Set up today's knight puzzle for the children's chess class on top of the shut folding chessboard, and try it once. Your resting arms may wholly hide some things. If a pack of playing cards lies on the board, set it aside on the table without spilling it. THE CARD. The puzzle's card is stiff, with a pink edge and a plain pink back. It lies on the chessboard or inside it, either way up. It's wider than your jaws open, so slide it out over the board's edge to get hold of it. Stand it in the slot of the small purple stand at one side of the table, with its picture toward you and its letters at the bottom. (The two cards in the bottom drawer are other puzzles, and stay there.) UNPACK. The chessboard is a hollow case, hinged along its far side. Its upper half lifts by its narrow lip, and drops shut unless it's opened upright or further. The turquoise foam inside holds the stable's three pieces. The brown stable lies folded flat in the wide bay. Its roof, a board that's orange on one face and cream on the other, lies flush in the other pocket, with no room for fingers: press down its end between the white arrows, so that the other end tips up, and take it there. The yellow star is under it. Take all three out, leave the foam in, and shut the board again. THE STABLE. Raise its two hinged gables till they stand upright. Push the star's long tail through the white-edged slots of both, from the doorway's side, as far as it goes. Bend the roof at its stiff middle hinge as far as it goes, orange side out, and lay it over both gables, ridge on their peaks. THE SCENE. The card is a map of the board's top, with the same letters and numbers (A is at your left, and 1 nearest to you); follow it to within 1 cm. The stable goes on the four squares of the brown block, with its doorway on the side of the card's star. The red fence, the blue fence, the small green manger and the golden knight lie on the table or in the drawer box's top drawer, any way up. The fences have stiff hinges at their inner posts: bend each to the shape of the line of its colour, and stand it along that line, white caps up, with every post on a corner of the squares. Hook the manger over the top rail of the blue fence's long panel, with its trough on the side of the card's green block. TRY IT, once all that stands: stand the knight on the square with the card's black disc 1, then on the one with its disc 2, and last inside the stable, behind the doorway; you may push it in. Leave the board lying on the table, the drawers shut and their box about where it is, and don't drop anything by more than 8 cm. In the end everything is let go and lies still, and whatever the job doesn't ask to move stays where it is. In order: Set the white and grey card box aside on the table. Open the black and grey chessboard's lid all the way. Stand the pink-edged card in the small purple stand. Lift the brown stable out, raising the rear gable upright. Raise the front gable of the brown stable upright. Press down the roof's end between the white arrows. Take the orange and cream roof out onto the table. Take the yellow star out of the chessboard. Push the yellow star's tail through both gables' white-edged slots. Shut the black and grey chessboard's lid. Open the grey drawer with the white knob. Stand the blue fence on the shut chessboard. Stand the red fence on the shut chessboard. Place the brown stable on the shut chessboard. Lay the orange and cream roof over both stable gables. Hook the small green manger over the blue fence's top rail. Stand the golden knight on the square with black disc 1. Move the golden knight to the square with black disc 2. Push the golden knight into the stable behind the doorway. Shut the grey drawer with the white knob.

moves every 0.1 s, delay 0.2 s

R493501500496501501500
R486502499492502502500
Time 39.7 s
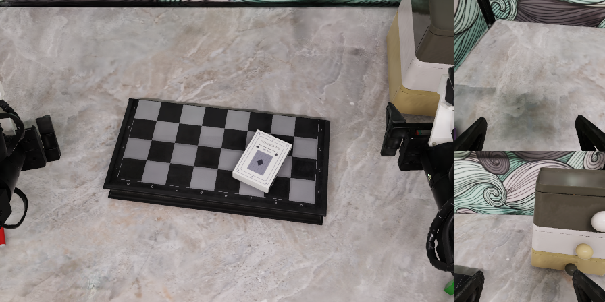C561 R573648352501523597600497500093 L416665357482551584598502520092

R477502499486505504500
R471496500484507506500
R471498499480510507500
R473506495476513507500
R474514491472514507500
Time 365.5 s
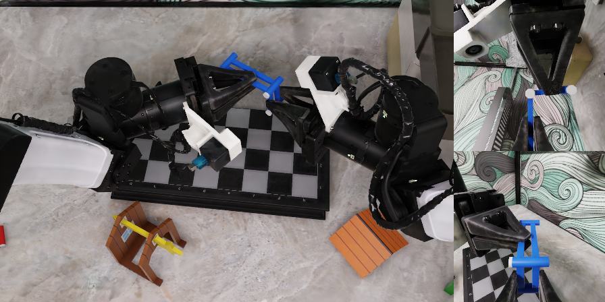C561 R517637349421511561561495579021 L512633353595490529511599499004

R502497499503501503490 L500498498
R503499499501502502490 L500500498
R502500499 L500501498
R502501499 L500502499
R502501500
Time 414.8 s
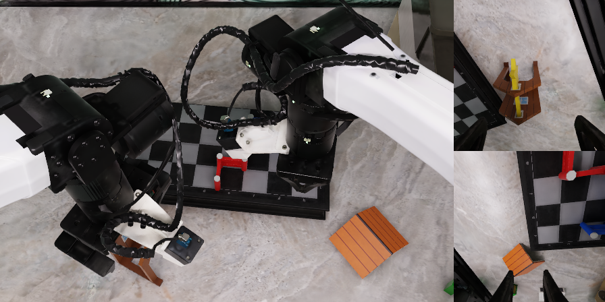C561 R533653321505600494526505596032 L471651302507600497448501414091

R573498474501509494500 L516523510
R573499473501507493506 L513517509
R574499471500507493505 L510513507
R575499470499506492507 L506510504
R576499469498506492505 L504508503
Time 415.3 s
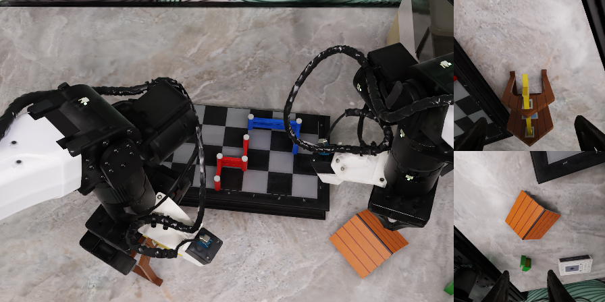C561 R562653308509599492543503590041 L476657305508600497448502415091

R576500465496505491506 L502507502498498501500
R576500463495504491500 L501507502498498502500
R569499465495501492505 L501506501498498502500
R562499469494499493500 L501506501498498502500
R548499476495497494500 L501504502
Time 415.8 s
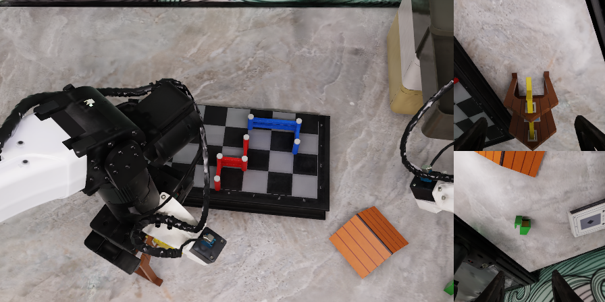C561 R591653295515598489560500580050 L477657305507600497448501414091

R538499483496496495500 L501501502
R526499489497495496500 L502499502
R519498492498496497500 L502498502
R512499494498496498500 L502498502
R508499496498497498500 L502498502
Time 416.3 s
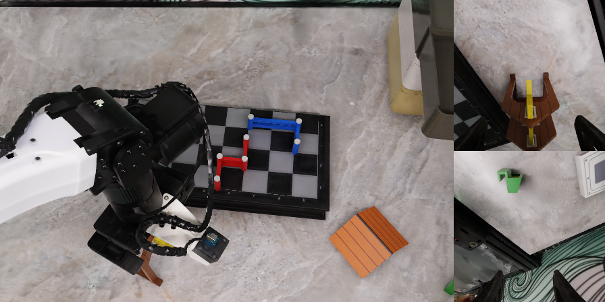C561 R604654288518597485561501579051 L477659305506600496450499414091

R505498496498497498500 L501498501
R504498497498498498500
R504498496
R504498496
R503499497
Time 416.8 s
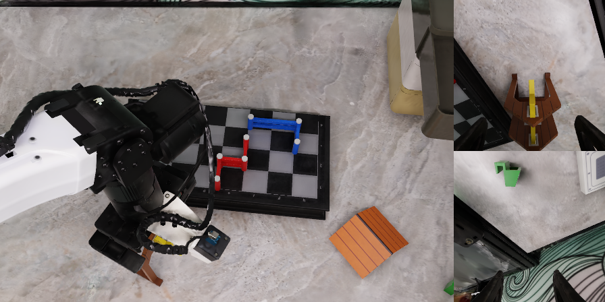C561 R605654288519597485559501580051 L477659305507600496450500414091

R502499497
R501499498
hold
hold
hold
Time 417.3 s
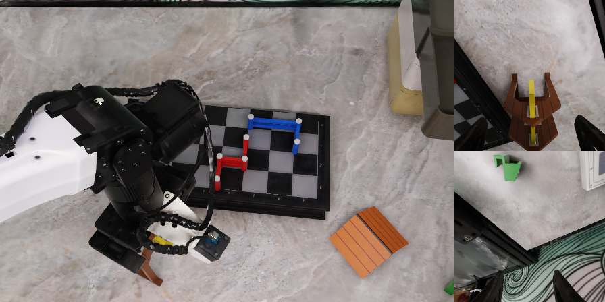C561 R606653287520597484558501581051 L477659305507600496450500414091

L498507500498498496500
L497513501496497493500
L497519500496497493500
L497521500497498494500
L500520500499500495500
L501521500500501496500
L500520501500500497500
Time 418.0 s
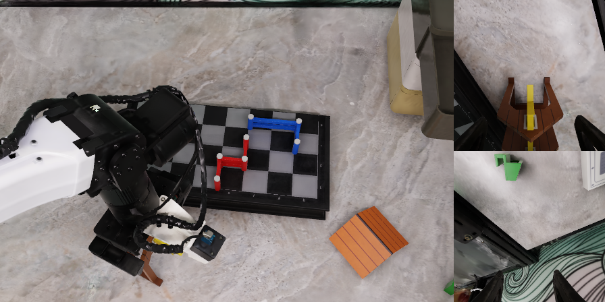C561 R606653287520597484558502581051 L477664305511599492452498412091

L499519501
L499516501
L498514500
L498510500
L497508499
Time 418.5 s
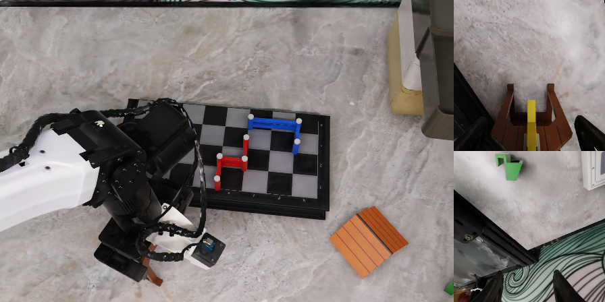C561 R606653287520597483558502581051 L477669305513599494452501412091

L496507498
L496507498
L495507498
L496506498
L498503498499501500460
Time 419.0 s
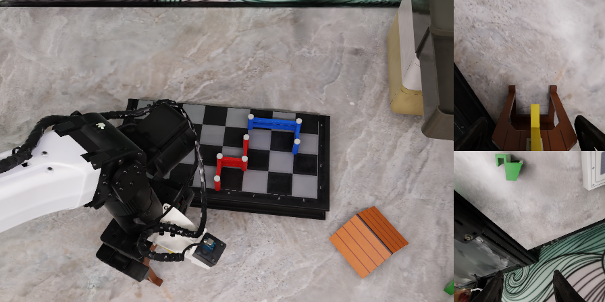C561 R606653287520597483558502581051 L477670305513599493452501412091

L500501499499501499460
L500500499500501500460
L500500499500500500460
L500500500500500500460
hold
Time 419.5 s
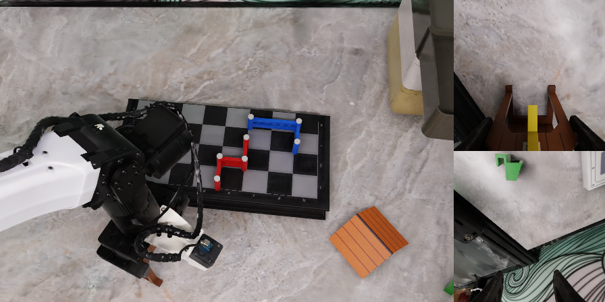C561 R606653287520597483558502581051 L477671305514599492452500412079

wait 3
L502495498502500503490
L503490497503501507490
L503477498504500507490
L503464500504499506490
L500453504504498504490
L497446504504498503490
L495449508503496503490
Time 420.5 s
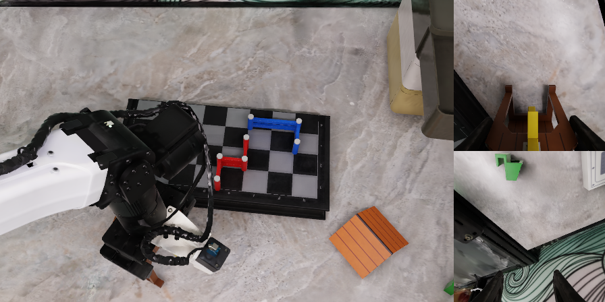C561 R606653287520597483558502581051 L479665304510599493450499413079

L493452512503495503490
L491465524503492503490
L489477535503489503490
L489490545502487503490
L491495548502487503490
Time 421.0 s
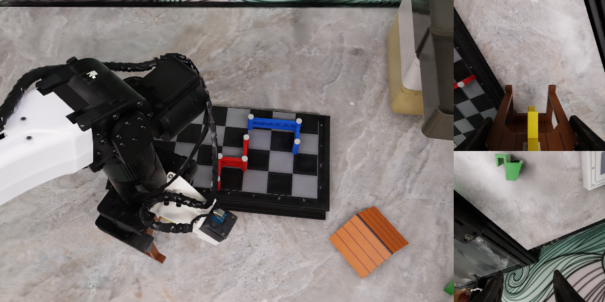C561 R606653287520597483558502581051 L480651311511599496455501411079

L494494550503487502490
L495492551504487502490
L495491552504487501490
L494491551504487502490
L493492550503487502490
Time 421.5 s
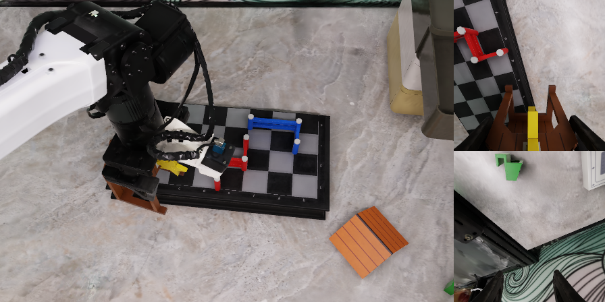C561 R606653287520597483558502581051 L479652331511599497469501405079

L493492549503486502490
L493492542503487502490
L493492534502489502490
L493492522502491503490
L494492515501493503490
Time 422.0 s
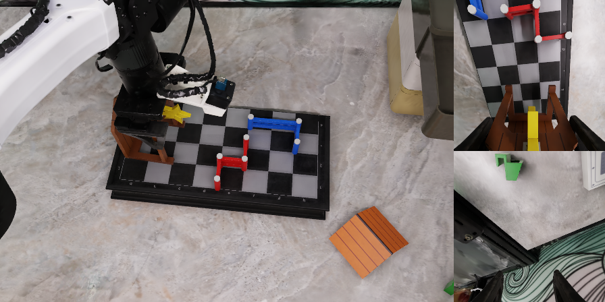C561 R606653287520597483558502581051 L479652350512599501482503402079

L494492507501495503490
L494492504502496503490
L494492503502496502490
L494492504502497502490
L494492504502497502490
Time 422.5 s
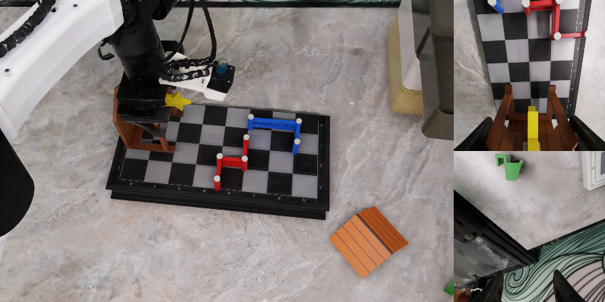C561 R606653287520597483558502581051 L479652352512599500486502401079

L494492504503497502490
L495493504503497502490
L497494503502498501490
L499494503
L500495502
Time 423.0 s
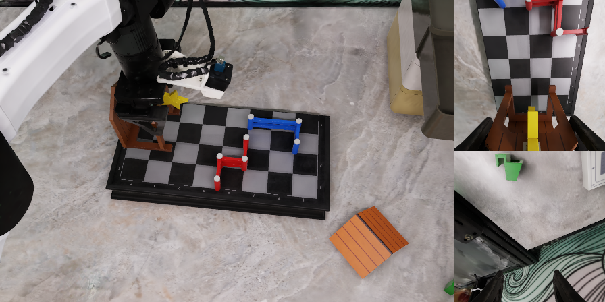C561 R606653287520597483558502581051 L477652353510600501488502401079

L500498501
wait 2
L500506498498500501490
L499512497496500502490
L499517497496500502490
L499523498497500502490
L500526498497500502490
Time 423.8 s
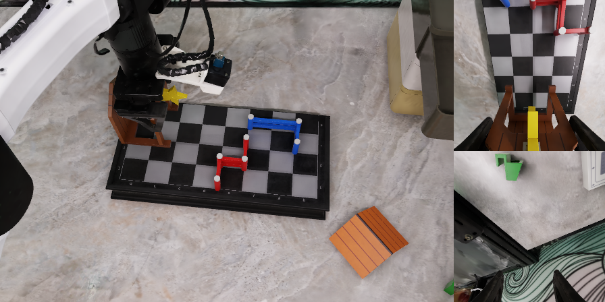C561 R606653287520597483558502581051 L477651353509600502489503401079

L500527499
L502520502
L502517503
L502512503
L502511501
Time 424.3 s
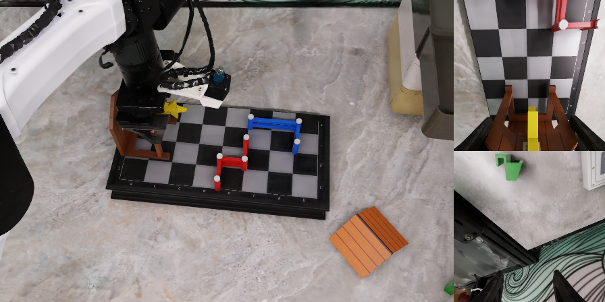C561 R606653287520597483558502581051 L476658352507600499489499401079

L501510500
L501509499
L501506499
L501506499
L500506499
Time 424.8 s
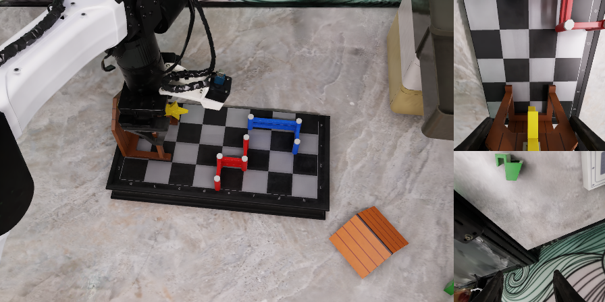C561 R606653287520597483558502581051 L476659353508600500489500401079

L500506499
L500505499
L501504499
L501503499
L501503499
L501502499
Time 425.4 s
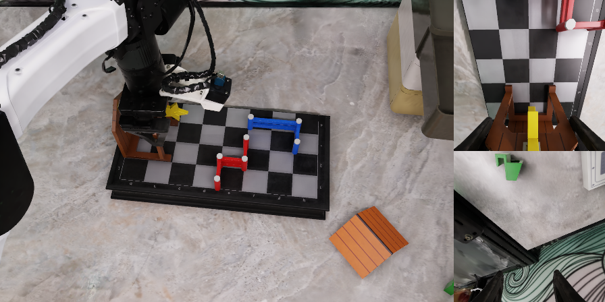C561 R606653287520597483558502581051 L476660353508600499489500401079

hold
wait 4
L500501500500500500515
L499501500500500500515
L499502500500500500513
hold
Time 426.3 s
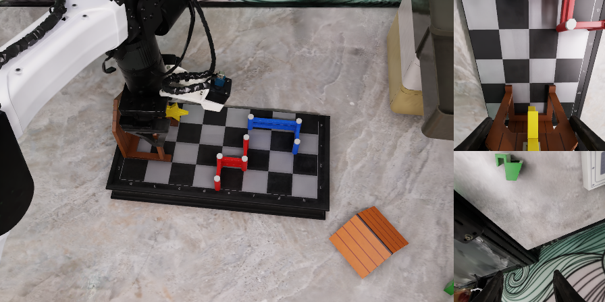C561 R606653287520597483558502581051 L476660353508600499489500401091

hold
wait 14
L501492500
L501486500
L501478501
L501473501502500499500
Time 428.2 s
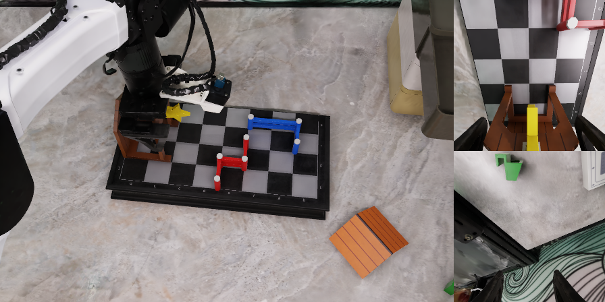C561 R606653287520597483558502581051 L476660353507600499489500401091

L500472499503500498500
L499472497504500498500
L499466498506500497500
L500457500509500495500
L501450501511500494500
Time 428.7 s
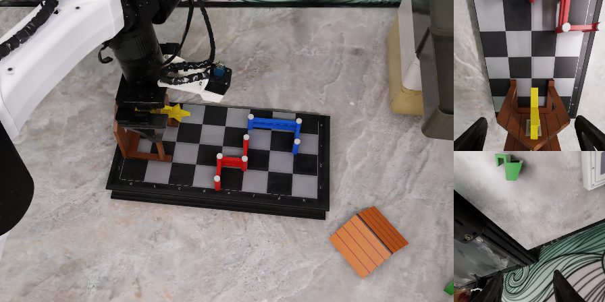C561 R606653287520597483558502581051 L476654353508600501489502401091

L501449501511500494500
L505454498510500494500
L509461495509499494500
L527480483506494492500
L547496473504488490500
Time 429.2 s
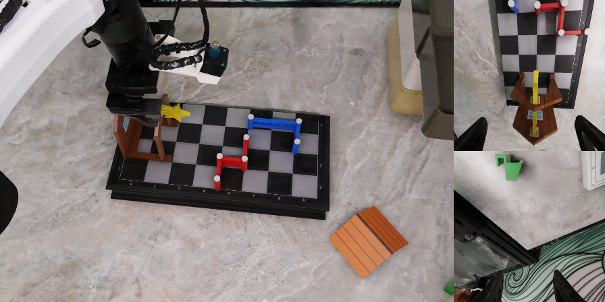C561 R606653287520597483558502581051 L477642353513599510489512401091

L563510466502484487500
L571515469503481485500
L571515475504477483500
L570511479504475482500
L572508480505475481500
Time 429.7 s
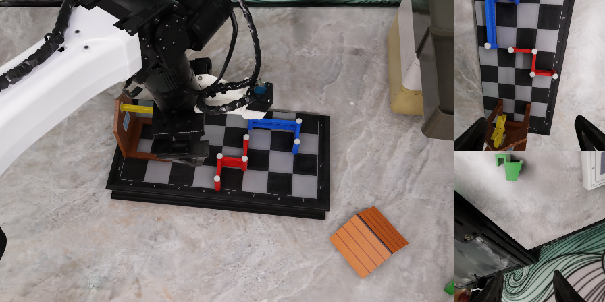C561 R606653287520597483558502581051 L496651336517598510502509400091

L572507480505474481500
L572509480505474482500
L572512480504474482500
L572517481503474483500
L571526480501474485500
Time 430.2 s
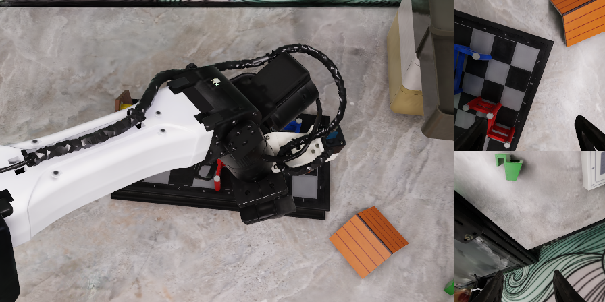C561 R606653287520597483558502581051 L522658321530594516526508404091

L563528482500475487500
L557522486501477487500
L549508495502480487500
L544498501504483486500
L534494505504486488500
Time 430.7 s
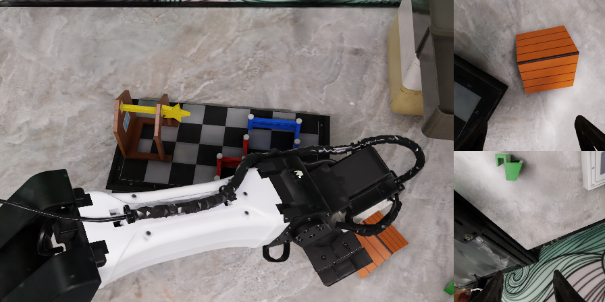C561 R606653287520597483558502581051 L542672308534592520546503411091

L526495506504489491500
L518495509503492493500
L515495509504494495500
L513494508504496495500
L512494507504497496500
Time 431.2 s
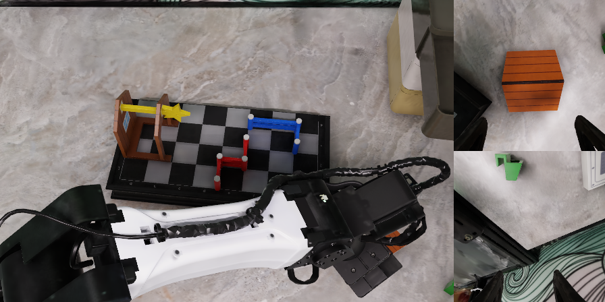C561 R606653287520597483558502581051 L548672307538589525555500417091

L512495507503498496500
L511495507503498496500
L510495505503498497500
L506497503502499498500
L504498502
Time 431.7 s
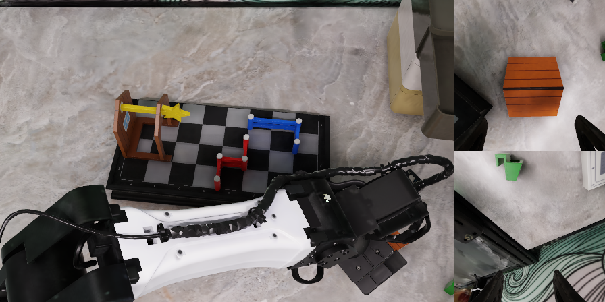C561 R606653287520597483558502581051 L550671309539588527557500418091

hold
hold
hold
hold
L500506500
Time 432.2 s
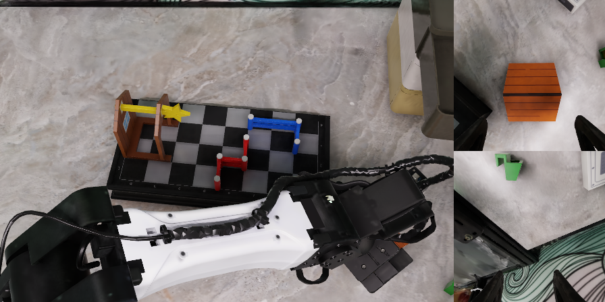C561 R606653287520597483558502581051 L551671309540587528557500418091

L501511500
L502516500
L501519500
L500519500
L499519500
L498520500
L497522500
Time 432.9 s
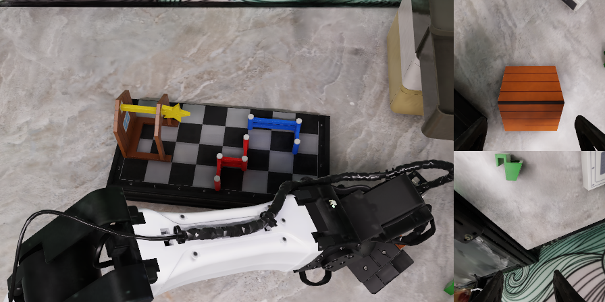C561 R606653287520597483558502581051 L554675310541586529557500418091

L496520499
L495517499
L495512498
L495509498
L494509498
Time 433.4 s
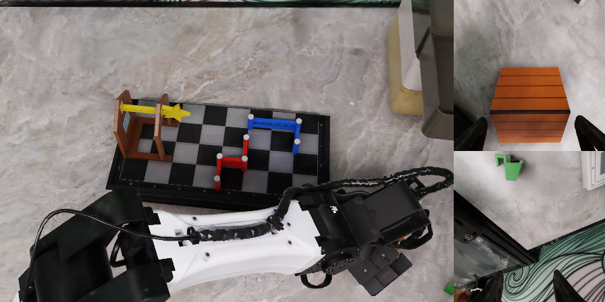C561 R606653287520597483558502581051 L554679310542586529557500418091

L493509498
L493509498
L494508497
L497504498
L499501499
